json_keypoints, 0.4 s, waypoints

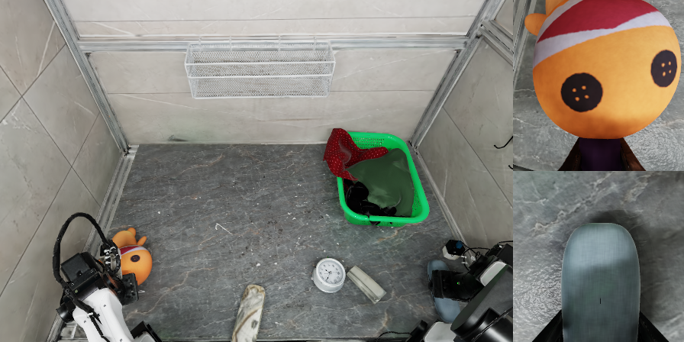R 166 -453 21, 28 -4 -96, -16 -99 0, 61. L 153 406 69, 38 11 -92, 28 -96 1, 27. Camera -118 61 860, 65 0 -76, -1 -100 -1
{"right": {"points": [132.3, -447.9, 136.3, 172.4, -412.7, 21.4, 159.4, -493.1, 21.1]}, "left": {"points": [107.2, 393.6, 178.9, 159.7, 383.8, 68.9, 146.6, 428.7, 68.6]}}

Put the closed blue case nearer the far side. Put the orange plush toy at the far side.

{"right": {"points": [121.3, -412.6, 192.2, 156.8, -397.6, 76.8, 150.4, -437.1, 76.7]}, "left": {"points": [136.8, 394.8, 234.4, 186.0, 398.0, 124.5, 180.5, 417.3, 124.4]}}
